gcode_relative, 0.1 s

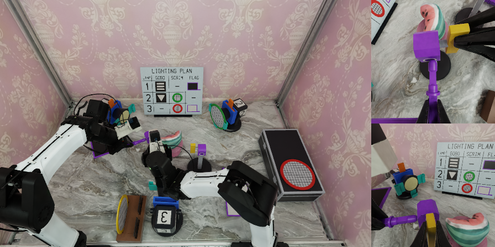R 355 72 181, 94 29 -17, 28 -96 -4, 12. L 356 162 165, 28 -52 -81, -92 -40 -6, 10. Camera -127 -39 879, 63 -1 -77, -1 -100 1

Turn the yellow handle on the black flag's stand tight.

T1 G91 G1 X0.1 Y0.2 Z-0.4 A0.0 B0.0 C0.0 S10.3
T2 G91 G1 X-0.2 Y-0.4 Z0.1 A0.0 B0.0 C0.0 S0.0
